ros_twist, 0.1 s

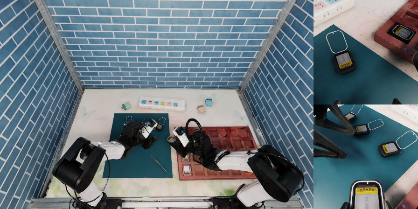R 289 -46 79, 55 68 -48, 76 -64 -4, 36. L 333 66 72, 53 -65 -55, -76 -65 3, 55. Camera -121 65 881, 64 -2 -77, -1 -100 2

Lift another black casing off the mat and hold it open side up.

right_twist: {linear: {x: 0.015, y: -0.100, z: -0.005}, angular: {x: -0.04, y: 0.05, z: -0.68}}
right_gripper: {position: 0.029}
left_twist: {linear: {x: 0.052, y: -0.064, z: -0.024}, angular: {x: 0.01, y: -0.02, z: 0.63}}
left_gripper: {position: 0.056}
